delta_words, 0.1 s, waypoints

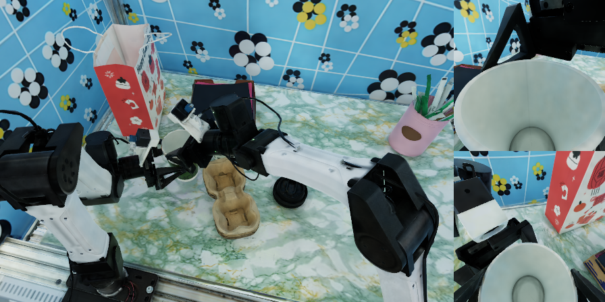R -117 559 447, -82 45 35, 39 1 92, 88. L -129 613 443, 95 8 30, 30 -2 -95, 79. Camera 728, -1 80 60, 100 1 0

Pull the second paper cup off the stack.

R right 6 up 54 away 2 tipaway 1 tipleft 1 close 2 L right 0 tipaway 1 close 2
